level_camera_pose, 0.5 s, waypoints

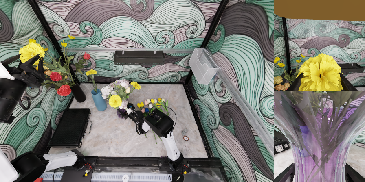R -115 760 499, -73 -4 68, 68 -1 73, 80. L -336 205 318, 9 -25 96, 100 -2 -9, 56. Camera 886, 0 75 66, 100 0 0
R471690375427496568568499573080 L416551330509475596600498491056

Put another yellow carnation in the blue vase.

R471690375427496568568499573060 L417552331509476597600500491053
